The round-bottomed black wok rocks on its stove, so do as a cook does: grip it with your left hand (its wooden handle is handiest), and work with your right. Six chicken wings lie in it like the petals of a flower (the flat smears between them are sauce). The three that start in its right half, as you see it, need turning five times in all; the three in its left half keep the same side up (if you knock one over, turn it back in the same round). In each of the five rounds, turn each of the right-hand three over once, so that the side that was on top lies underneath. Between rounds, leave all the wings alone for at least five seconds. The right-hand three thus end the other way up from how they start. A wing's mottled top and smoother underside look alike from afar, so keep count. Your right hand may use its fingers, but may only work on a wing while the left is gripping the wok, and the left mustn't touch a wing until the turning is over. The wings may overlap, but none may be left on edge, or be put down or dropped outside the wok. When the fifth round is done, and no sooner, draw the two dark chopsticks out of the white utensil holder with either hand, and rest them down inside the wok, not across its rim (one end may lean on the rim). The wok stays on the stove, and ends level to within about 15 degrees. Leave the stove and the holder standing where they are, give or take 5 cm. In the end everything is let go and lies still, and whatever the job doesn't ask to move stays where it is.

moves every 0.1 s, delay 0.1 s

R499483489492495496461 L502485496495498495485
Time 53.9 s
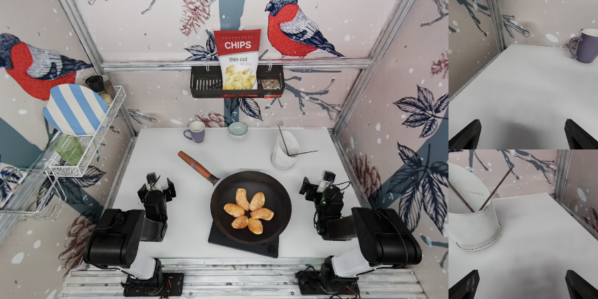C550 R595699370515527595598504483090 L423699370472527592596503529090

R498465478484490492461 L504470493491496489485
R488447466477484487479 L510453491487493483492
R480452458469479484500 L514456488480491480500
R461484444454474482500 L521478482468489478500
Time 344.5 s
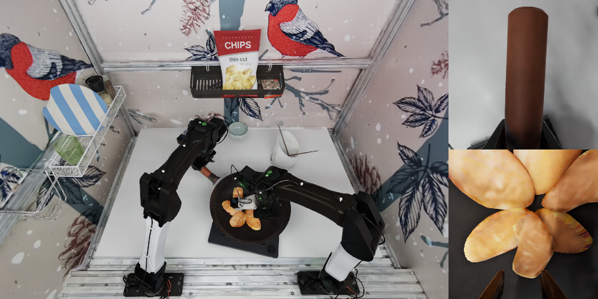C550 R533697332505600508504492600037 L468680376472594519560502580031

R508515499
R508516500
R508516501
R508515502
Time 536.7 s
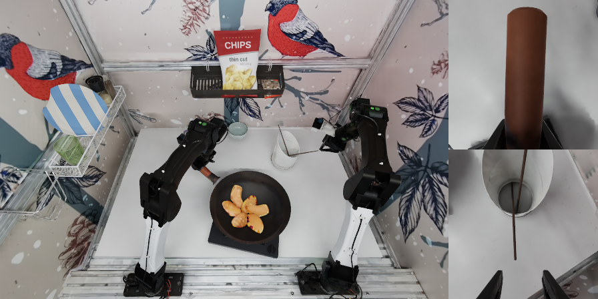C550 R601671394469590530546487588040 L468680377472594519561502579031

R501505500
R502505501
R503505501
R502503501
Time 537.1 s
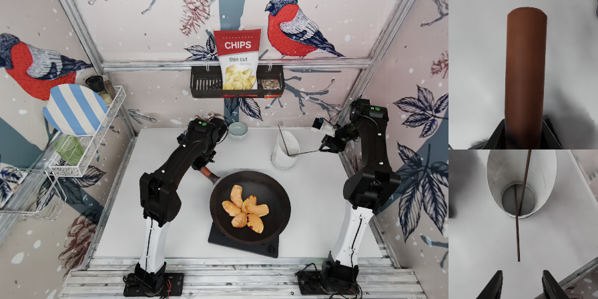C550 R600672393467590528546489588040 L468680377472594519561502579031

hold
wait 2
R493503504498501499495
R486506508497501499495
R477516513495501497490
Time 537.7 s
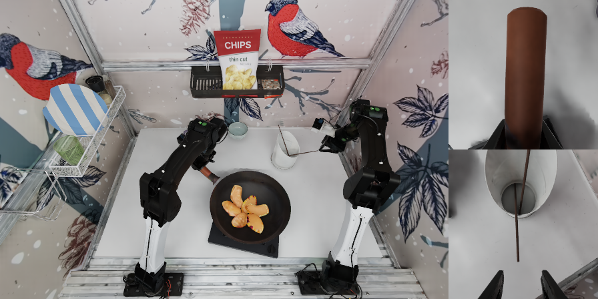C550 R600673394466590528547490588037 L468680377472594519561502579031

R468525514493501496490
R469534513490501495494
R476539511489503494500
R489538509490504494500
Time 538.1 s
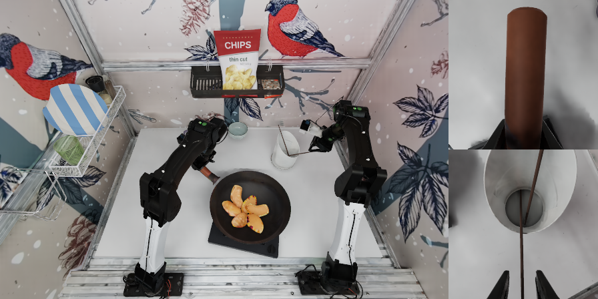C550 R591679397467592522545495589026 L468680377472594519561502579031

R497533505492504494500
R500518504496503495495
R500509503498502496495
R499505502499502497490
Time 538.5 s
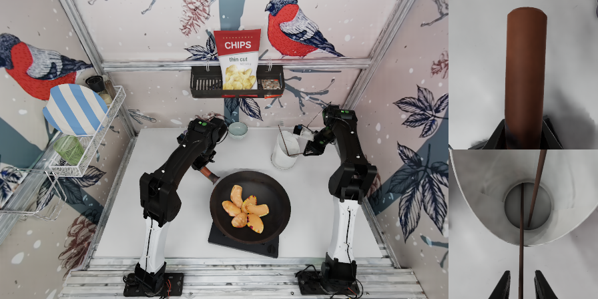C550 R589689399470594514546502589023 L468680377472594519561502579031

R498503502500501497490
R498502502500501497491
R498502501500501497493
R498501500500501498495
